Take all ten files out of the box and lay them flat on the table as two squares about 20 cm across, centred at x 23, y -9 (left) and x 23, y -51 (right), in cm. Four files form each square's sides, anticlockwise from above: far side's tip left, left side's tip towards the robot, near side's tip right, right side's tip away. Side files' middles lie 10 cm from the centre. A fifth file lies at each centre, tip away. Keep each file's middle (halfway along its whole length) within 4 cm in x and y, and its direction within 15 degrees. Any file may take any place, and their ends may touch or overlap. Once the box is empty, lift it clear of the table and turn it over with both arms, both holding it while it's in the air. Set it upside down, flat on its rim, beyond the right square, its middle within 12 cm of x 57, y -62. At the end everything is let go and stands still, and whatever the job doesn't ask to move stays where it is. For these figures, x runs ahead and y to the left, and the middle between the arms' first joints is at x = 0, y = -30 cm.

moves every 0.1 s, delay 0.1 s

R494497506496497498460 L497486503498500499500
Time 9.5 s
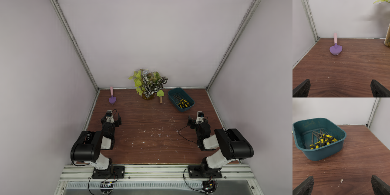C549 R600702374512528595599498488093 L436695376485519597599506514093

R487494511491494495460 L493472506495499499500
R483489516489492493464 L491459510494499498500
R478489516487490492484 L490460511491500497500
R477501513482489491492 L491477508484501497500
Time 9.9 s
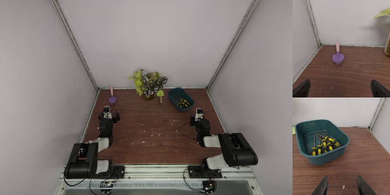C549 R597697378510530595599494492042 L434681379484515598599505516093

R478507510480489491500 L492488505481501496500
R477506510480488490500 L493485504482501496500
R477503510481487490500 L493479504484501495500
R476500510483487491500 L493474504485501495500
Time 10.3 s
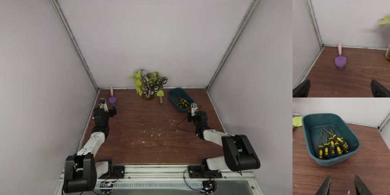C549 R591696384504544590599485503038 L430670383483526595599504516093

R476502510483487491500 L493470504487501495500
R475508510482487491500 L493469503487501494500
R475511509481487491500 L493472503487501494500
R474512510481486490500 L497489501489501495500
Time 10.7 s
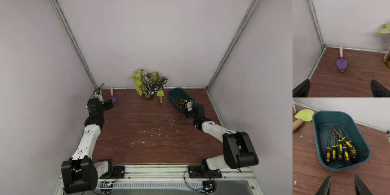C549 R585693390498555583596478517038 L427656386484534593599502516093

R474511510482486491500 L500504498491502496500
R476512509483486492500 L502513496492502497500
R484511502487490494500 L501508498495501498500
R486513499490492496500 L501502499
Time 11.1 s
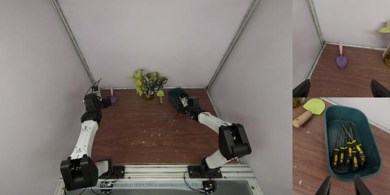C549 R578694396494567574591473531038 L426655386486542590599500516093

R487512499492493497500 L501497500
R485510503494494498500 L501495501
R486506505495494498500 L500495502
R487504505497495499500 L500496502
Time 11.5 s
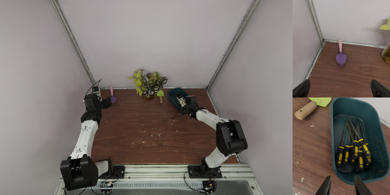C549 R576698396493572569589473537038 L426655385486544589599500515093

R488503505497495499500 L500498501
R488504505497495499500
R488504505497495499500
R489502503498496500500
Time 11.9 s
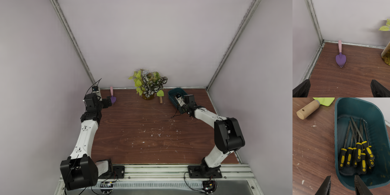C549 R574699398493574567587472540038 L426655385487543589599499515093

R491501501498497500500
R492500500498497501500
R493500501
R493500501
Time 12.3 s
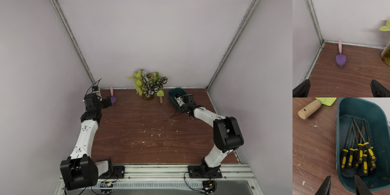C549 R573700398492575566587472541038 L426655385487543589599499515093

R494500501
R495500500
R496500499
R498501499
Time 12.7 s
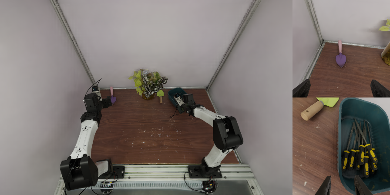C549 R572699399491575565586473543038 L426655385487543589599499515093

hold
hold
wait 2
R495506511501502499500
R491511519
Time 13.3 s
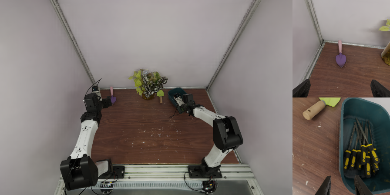C549 R571700398490576565586474544038 L426655385487543589599499515093

R491512519
R496511518502504500500
R500507517503506500500
R501505519504506501500
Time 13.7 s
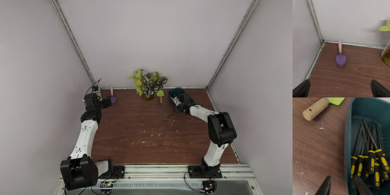C549 R568706403490577563585474546038 L426655385487543589599499515093

R500504517503505500500
R501501512503504500500
R502500511503504500500
R502501510503504500500
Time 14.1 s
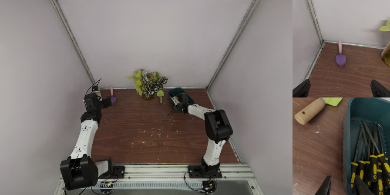C549 R567708406491577563586474544038 L426655385487543589599499515093

R502503511503503500500
R502504510503503500500
R502504510503503500500
R503501510503503500500
